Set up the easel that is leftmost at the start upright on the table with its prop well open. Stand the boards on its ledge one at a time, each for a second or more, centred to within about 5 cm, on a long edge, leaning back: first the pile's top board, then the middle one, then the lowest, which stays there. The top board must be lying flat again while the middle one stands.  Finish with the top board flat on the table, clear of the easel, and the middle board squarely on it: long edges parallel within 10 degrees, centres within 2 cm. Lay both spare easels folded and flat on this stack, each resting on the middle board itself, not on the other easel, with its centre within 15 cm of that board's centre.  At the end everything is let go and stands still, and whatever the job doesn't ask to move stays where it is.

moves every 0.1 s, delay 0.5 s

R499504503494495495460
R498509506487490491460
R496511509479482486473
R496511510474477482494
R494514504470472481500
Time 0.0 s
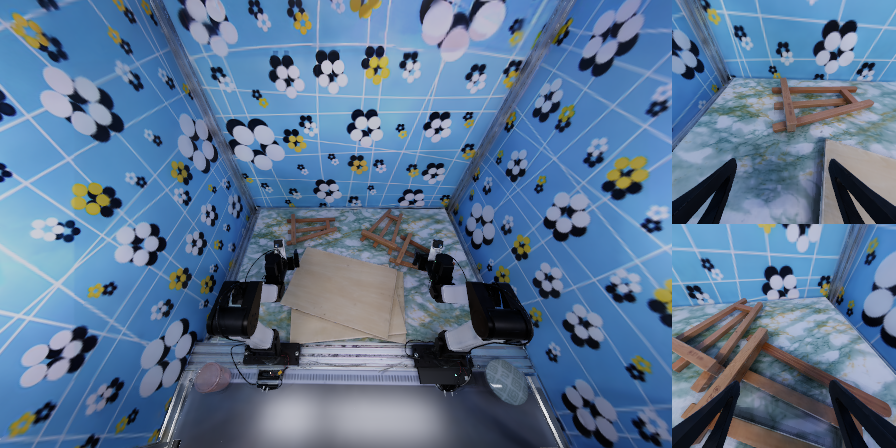C551 R603703376513538592599502485093 L443702380497538593600500503092

R492519497467470481500
R492523491464468482500
R493526487462468483500
R493525483461467484500
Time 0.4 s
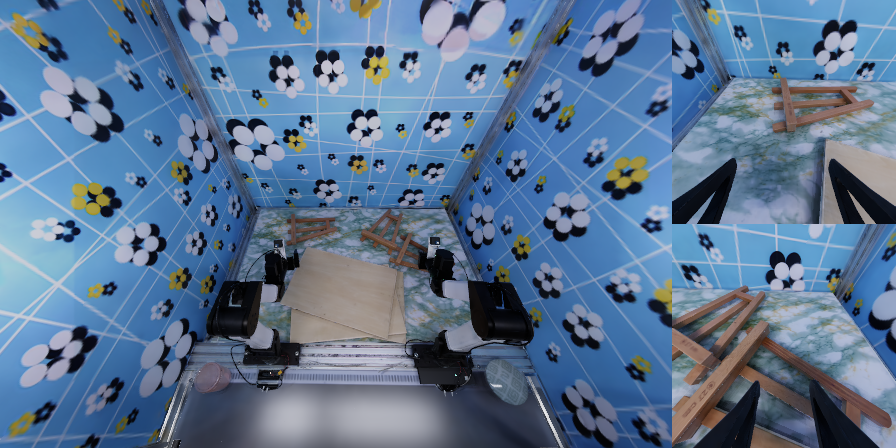C551 R603705378510546588600496491051 L443702380497538593600500503092

R494521480462466486500
R494518477462465489500
R495515475462465491500
R496515474463468495500
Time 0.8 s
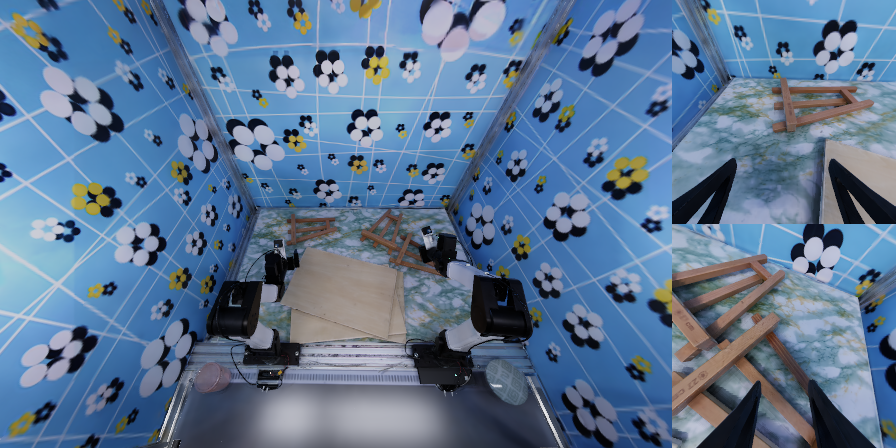C551 R603705384499568573595477523049 L443702380497538593600500503092

R496515473465470497500
R495517471470476499500
R495518471475481501500
R496513474482488502500
